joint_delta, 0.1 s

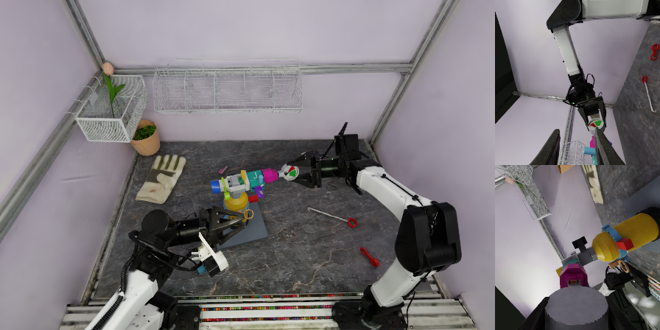R joints 9 98 74 -20 -72 71, 368 -86 260, 8 97 -21, -42 -16 -90, 53. L joints -22 42 26 26 57 76, 164 80 327, 15 -98 9, -9 -10 -99, 32. Camera -110 67 878, 63 -2 -77, -2 -100 0

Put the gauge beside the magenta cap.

R501497497509501506459 L500500500500500500501
